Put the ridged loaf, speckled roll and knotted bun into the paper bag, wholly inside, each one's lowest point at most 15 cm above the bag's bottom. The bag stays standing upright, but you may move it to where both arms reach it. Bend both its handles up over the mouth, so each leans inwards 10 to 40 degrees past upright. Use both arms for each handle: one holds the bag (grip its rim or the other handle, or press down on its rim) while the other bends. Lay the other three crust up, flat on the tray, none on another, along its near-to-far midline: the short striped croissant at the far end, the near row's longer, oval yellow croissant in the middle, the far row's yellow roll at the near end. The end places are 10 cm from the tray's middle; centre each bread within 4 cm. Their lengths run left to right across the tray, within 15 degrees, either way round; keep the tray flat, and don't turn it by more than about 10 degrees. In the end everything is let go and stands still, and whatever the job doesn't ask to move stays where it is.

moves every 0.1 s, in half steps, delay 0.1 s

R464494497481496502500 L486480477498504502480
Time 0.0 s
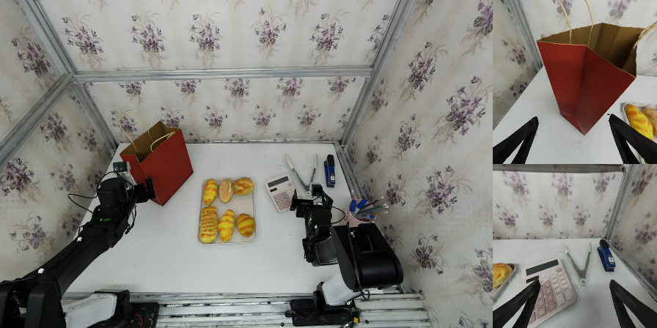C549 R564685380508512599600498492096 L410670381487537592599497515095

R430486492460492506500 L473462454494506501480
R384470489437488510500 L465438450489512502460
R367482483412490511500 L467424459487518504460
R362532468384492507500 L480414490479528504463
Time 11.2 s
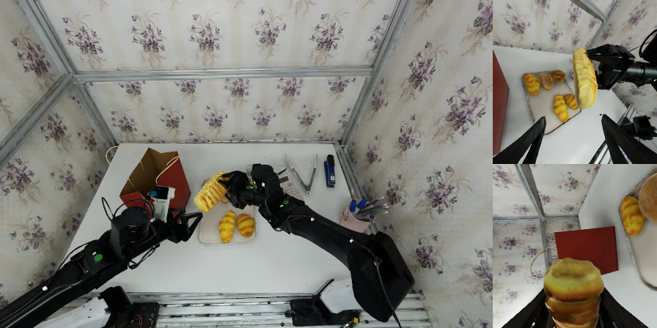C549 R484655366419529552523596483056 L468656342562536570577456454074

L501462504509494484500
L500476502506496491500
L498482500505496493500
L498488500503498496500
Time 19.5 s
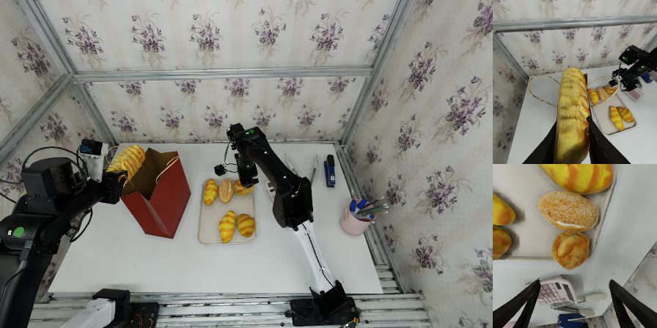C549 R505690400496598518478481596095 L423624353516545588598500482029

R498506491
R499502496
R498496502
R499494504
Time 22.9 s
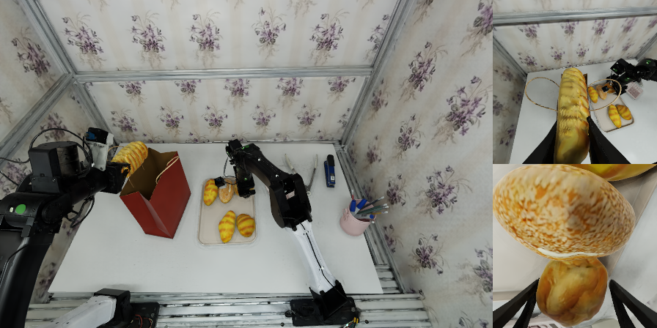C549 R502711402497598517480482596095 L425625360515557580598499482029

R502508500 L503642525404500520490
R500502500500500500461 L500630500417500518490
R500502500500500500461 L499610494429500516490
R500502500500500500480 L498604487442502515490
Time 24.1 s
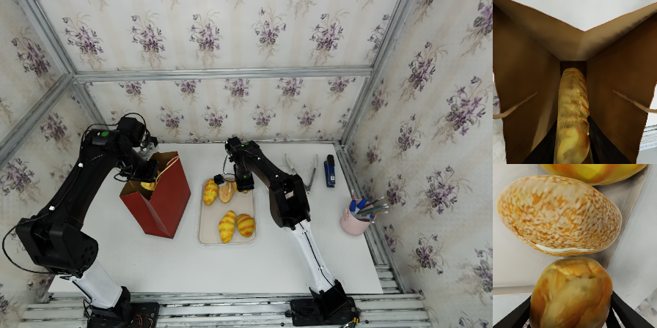C549 R502706403496598518482482597068 L427661374506596526598499482036

R482368447486552530490 L495530475483500505500
R471378431473572542490 L495492473496500501500
R466396418464586548490 L495450473511500498500
R459406410459594551490 L493412466532500494500
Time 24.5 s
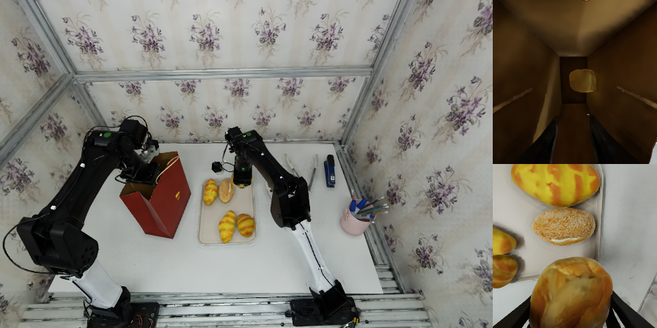C549 R500694399489599513508488599068 L427663372505597523598500482040

R455404411459600553490 L491382455549500491500
R450404412458602555490 L489378433562502488500
R442404421462604558490 L491394425568504485500
R437404428463604560490 L506428422567510483534
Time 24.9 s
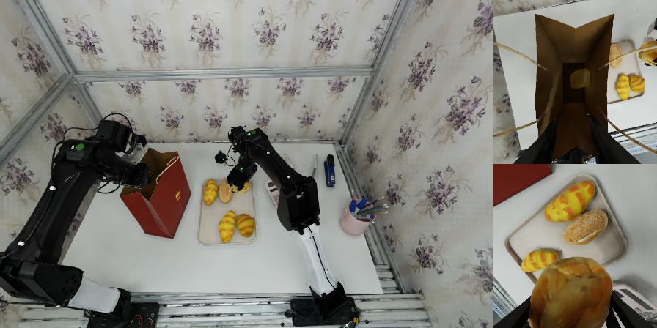C549 R497686386474597501555514582068 L426648363508590543598500482040

R431404435465604562490 L520444431569516481534
R430402441467604563490 L548460434570528477518
R431400445467604563490 L568466434573536474500
R431398449469604563490 L591474445566536466500
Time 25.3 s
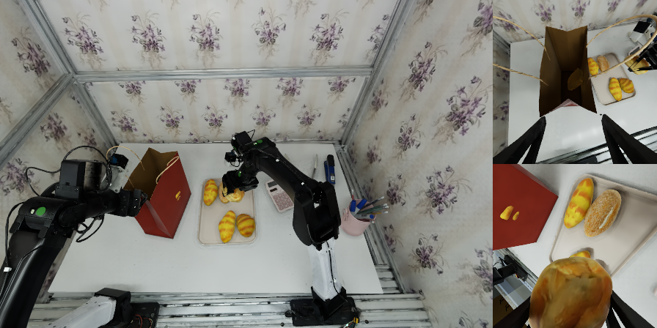C549 R492680373455589501583541539068 L427645346517572567597499476074

R432398454469604563490 L600474461557532458500
R435398456469604563490 L611478488539522447500
R439396459469606563490 L616488511522510439500
R446400467472600560490 L620492524510502431500
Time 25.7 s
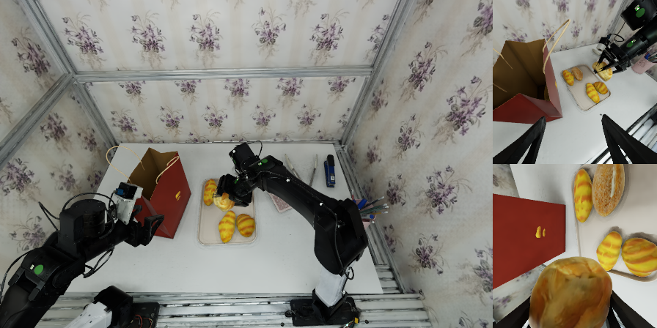C549 R485673361440579513578561486068 L444649336544552574589489455074

R454404474474594556490 L623490529505496424500
R465416489482578547490 L605480533504492427500
R478428498490562539490 L591472533506492432500
R488440508498542528490 L554452527509490447500
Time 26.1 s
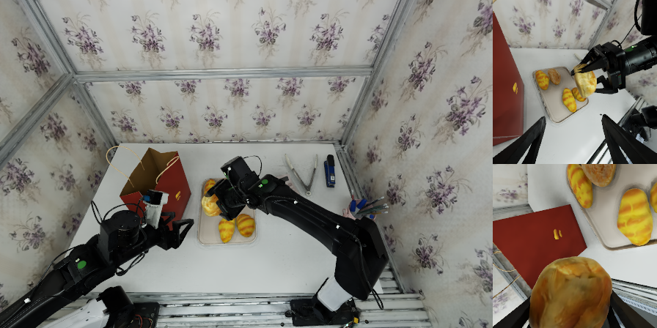C549 R478665354434571527552568448068 L463658337559542569581465453074

R496450511504526521490 L526442522512492460500
R498454512509514516490 L511440515514494472500
R499456506512508513490 L504452509512496480500
R497456504514504513490 L501464506511498488500
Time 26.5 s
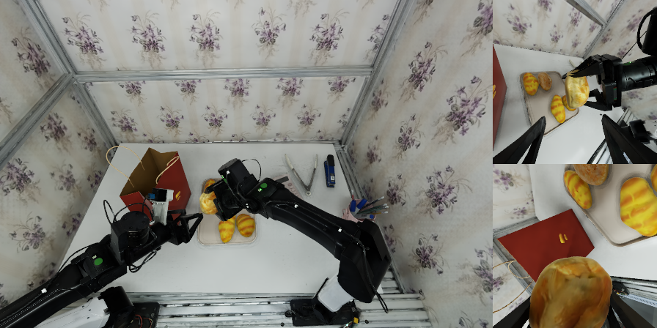C549 R477664355435569533540567438068 L468656340562534571577454456074

R498456502514502511490 L501470504510498490500
R496462501512500511490 L500476502508500491500
R496472501509498508490 L500484502505500495500
R498488502 L500494500
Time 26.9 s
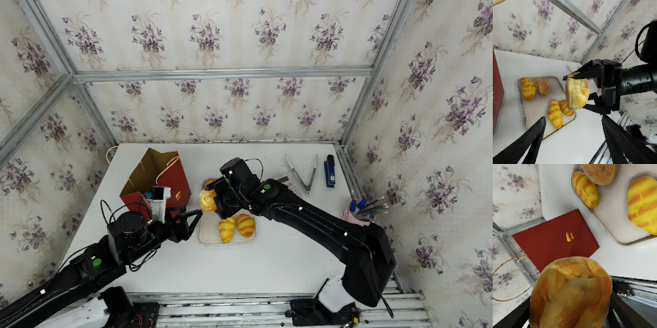C549 R477659355433564537536572441068 L468652341563528573575452454074

hold
R500504498 L500504498
R500504498 L500504500
L500504498
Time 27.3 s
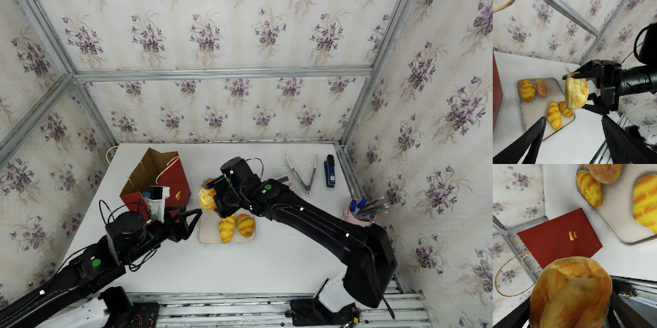C549 R477658355432563537535573442068 L468651341563527573574451454074

L500504498
L500504498
hold
L500504498
L500504498
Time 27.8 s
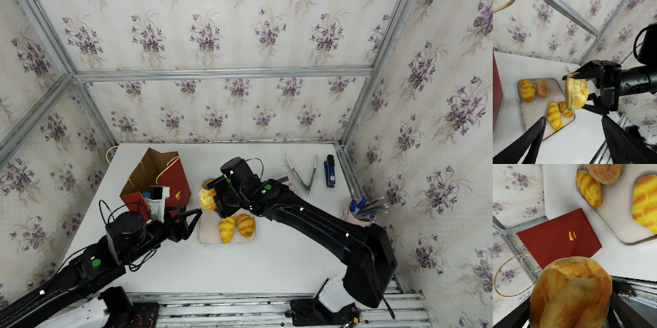C549 R477658355432563537536573442068 L468651341563527573574451454074

hold
hold
hold
hold
hold
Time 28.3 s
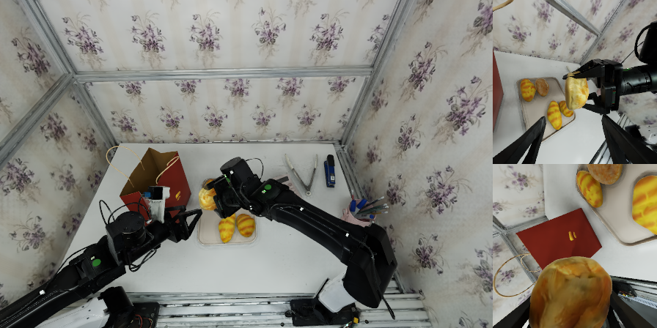C549 R477658355432563537536573442068 L468652341563528573574451454074

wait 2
L524508515
L545516529
L558516544
L563516551
L553496551508496491500
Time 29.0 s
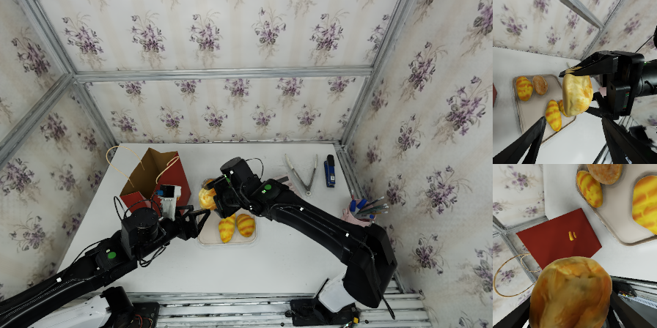C549 R477658355432563537536573442068 L474658345563533570576453455074

L545472550513496486500
R489496492 L533462537513496486500
R479492482496492507490 L523458529511496488500
R469488473496488511490 L514454519511496488500
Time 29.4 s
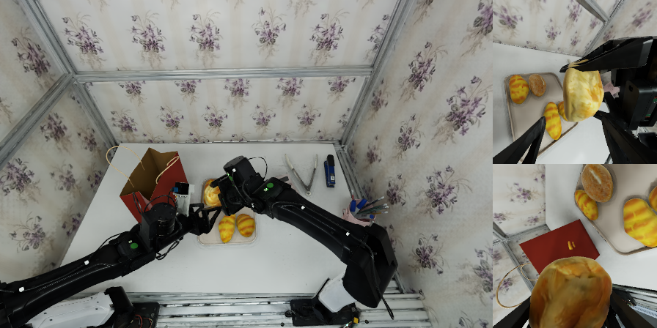C549 R481660359438566543537572442068 L479663349562535570576454455074

R465486471494486511490 L513452519511496488500
R465486471494486511490 L513452519511496488500
R465486471493486513490 L513452519511496488500
R465486471493486513490 L513452519511496488460
R465486471493486513490 L513452519511496488460
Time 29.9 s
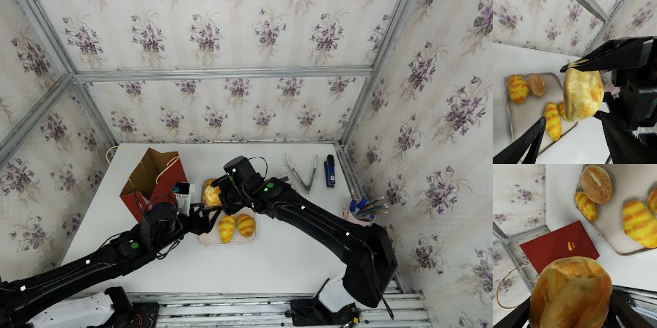C549 R481660359438566543537572442068 L480663350562534570576453455065

R470486476496490511490 L509456516511496488468
R476490479494490509490 L503466515508496491488
R476492477495490507490 L502470513508494491492
R476492477495490507490 L504470513508496491493
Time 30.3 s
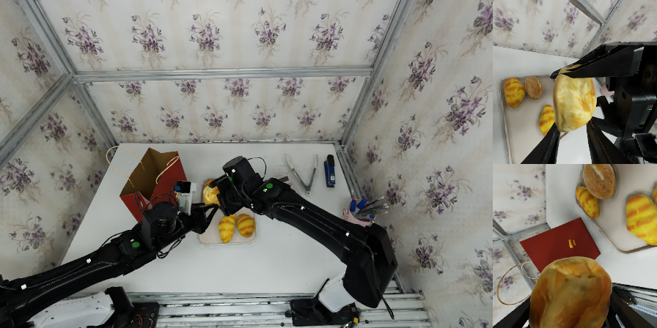C549 R480660358437565542536573442068 L481661350564532570575453454031

R478492477495490507490 L504470513508496491493
R476492477495490507490 L504470513508494491490
R476492477495490507490 L504470513508494491490
R476492477495490507490 L502470513508494491490
R476490477495490507490 L501470515508494491490
R476492477495490507490 L501470515508494491490
R476492477495490507490 L501470515508494491490
R476492477495490507528 L502470513508494491490
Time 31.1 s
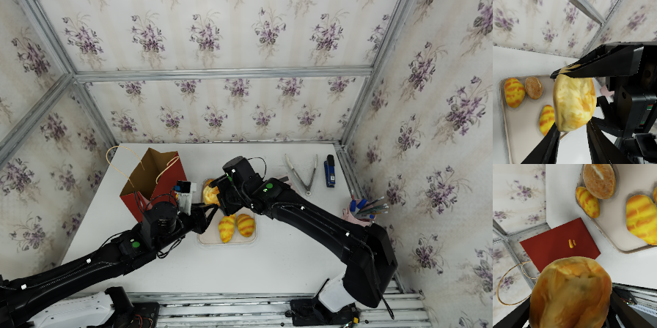C549 R480660358437565542536573442068 L481661350564532570575453453031

R476492477495490507528 L504470513508496491490
R505470466496492507519 L502470513506496491490
R549450479 L502476509503496495490
R577436481502506498500 L499480506503498495490
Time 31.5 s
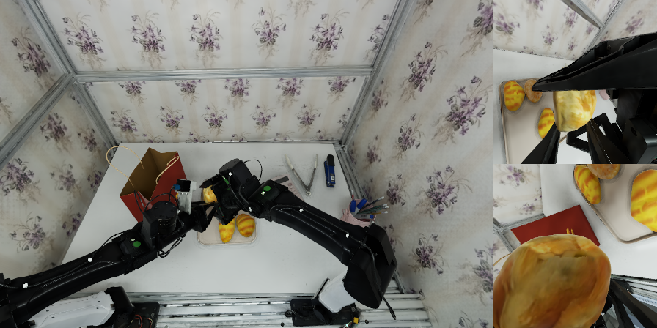C549 R476658352431563535537573442095 L482659351564530571575453453031

R588438477503506495500 L497492504
R575472501503502486500 L488472500503498505490
R557508520504496478500 L476444499507498514490
R538556553509484467500 L462396498514498521490
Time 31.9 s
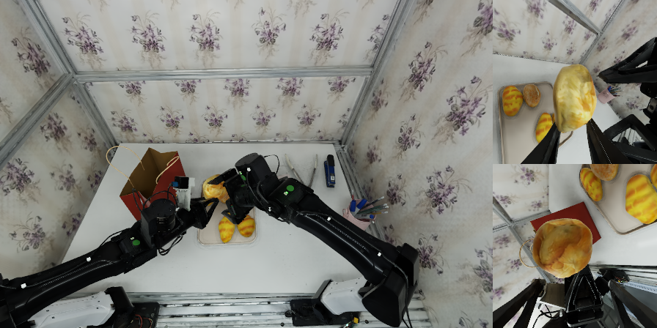C549 R485647348428560535536575444095 L482654352563526573574452453031

R525586577513474458500 L450366494521498527490
R524632603516466442500 L444360493523496527490
R537680622515464425500 L448340485531500520490
R551714633511466415485 L448332475538504514490
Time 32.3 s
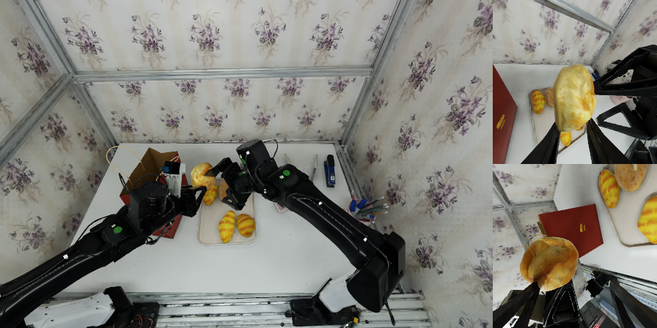C549 R482646357425559530549580465095 L471645356548538579587468463031

R560728637508466408485 L454322466545512507490
R565724631505466405492 L433328466552506504500
R553650621515456424500 L391412476536488522500
R541570631528454440500 L373500495513476537500
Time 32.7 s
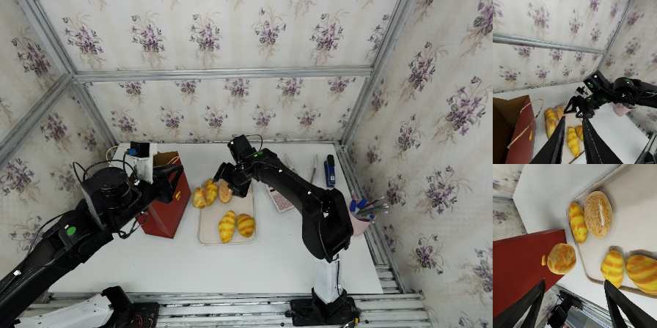C549 R485678380448583520580556477081 L460617353546518587588478458021

R500500500500500500500 L500500500500500500500
R500500500500500500500 L500500500500500500500
R514502482492506500500 L519500496498508498500
R500476529510502500500 L489506502
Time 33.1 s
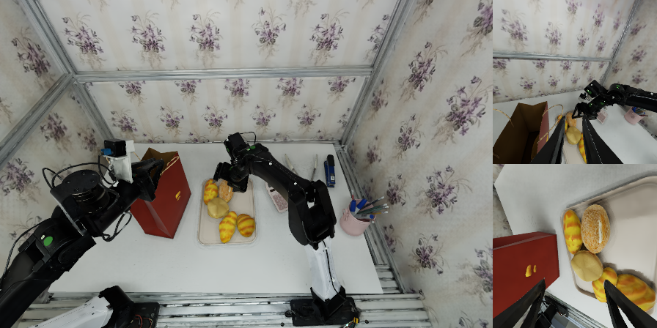C549 R483682385451586518585551487081 L452612352539513591591483463021

R514500523505504495500 L495506497
R522522513500504492500 L502506492
R522522513498504491500 L504508493
R522522513498504491500 L502508492
R516532503503496474515 L502508492
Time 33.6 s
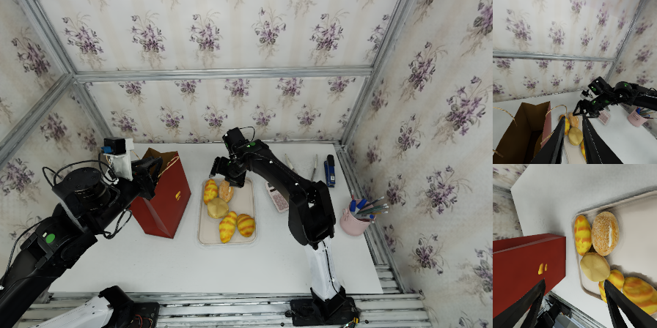C549 R482678387449583521584554490081 L451612354537513592592484465021

R506540491506486458515 L501508494
R498546481513476437508 L503510496
R489550463518466422500 L502508498
R491554455517462414500 L502506500
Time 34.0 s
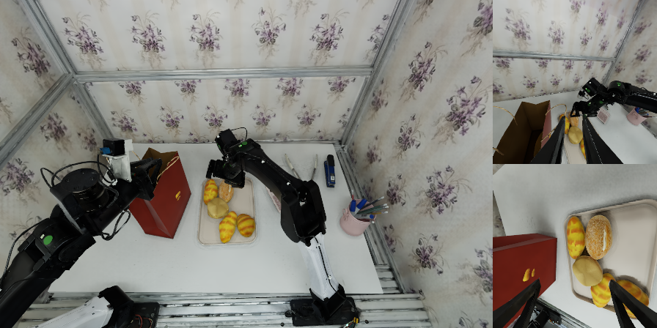C549 R480682387462590521592539498095 L451612353538514591592484464021

R507558455518462408500 L502504500
R525548468515470417500
R537538479512478429500
R543520490508488451500
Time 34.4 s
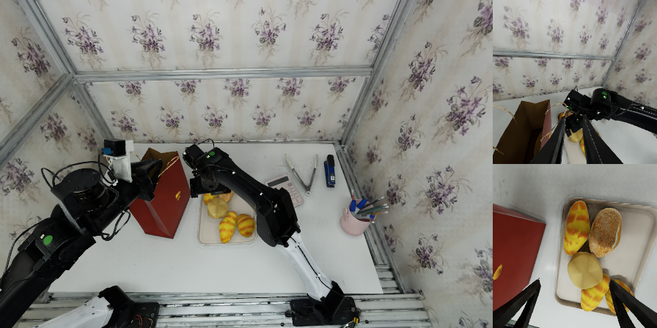C549 R472690379491596525598504521095 L451613353538515591592484464021

R544508496505496466500
R538500502502500478500
R528498504503502484500
R522502504502502488500
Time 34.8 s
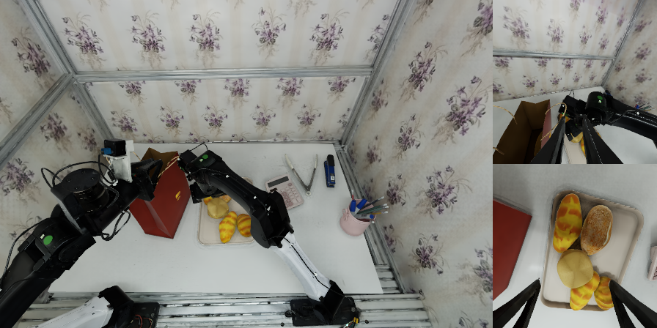C549 R475691379503596527596490525095 L451613353538515591592484464021

R520506502502502490500
R516508501500502492500
R512508500499502494500
R506504499
